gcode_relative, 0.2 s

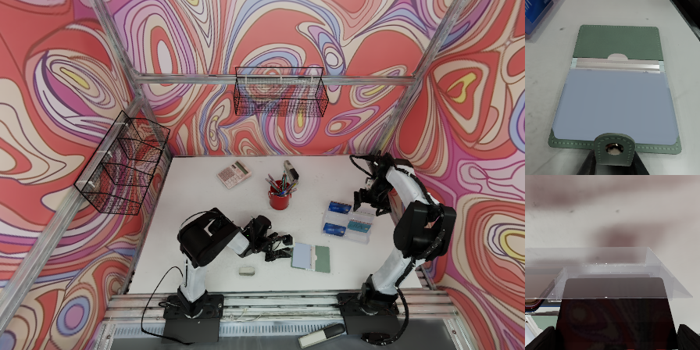R 304 -352 132, -10 3 -99, -27 -96 0, 84. L 184 -41 13, -10 -85 -51, -99 11 2, 21. Camera -124 74 888, 63 -1 -77, -2 -100 1

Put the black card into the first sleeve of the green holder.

T1 G91 G1 X-2.1 Y0.5 Z15.4 A-0.4 B-0.9 C0.0 S78.9
T2 G91 G1 X0.0 Y0.0 Z0.0 A0.0 B0.0 C0.0 S13.9
